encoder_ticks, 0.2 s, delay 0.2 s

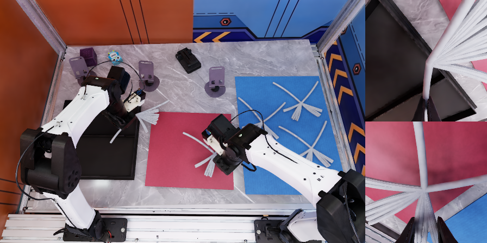R joints 40 93 59 -55 -1 -3, 212 -120 67, 2 6 -100, 69 -72 -3, 29. L joints -11 111 84 -64 -1 27, 347 235 76, -2 1 -100, -63 -78 0, 4. Camera 18 4 863, 40 3 -92, 1 -100 -2
2500,3102,2724,1427,2038,2017,29,1918,3308,3003,1315,2040,2353,4

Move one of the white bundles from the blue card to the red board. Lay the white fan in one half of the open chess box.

2566,3210,2866,1417,2059,2097,0,1996,3343,3077,1285,2042,2568,0
